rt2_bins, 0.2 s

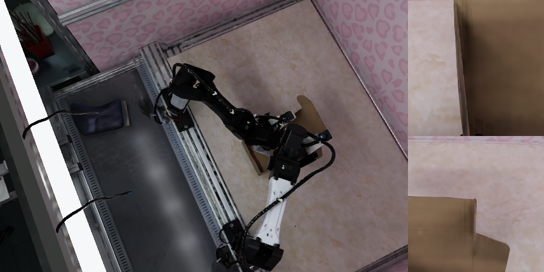R 344 -83 254, 78 -1 -63, 1 -100 2, 39. L 341 50 120, 89 8 -45, 6 -100 -6, 6. Camera -79 -133 1386, 9 20 -98, 91 -42 0

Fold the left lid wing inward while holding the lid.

0 128 128 128 128 128 128 144 128 127 127 128 128 128 250
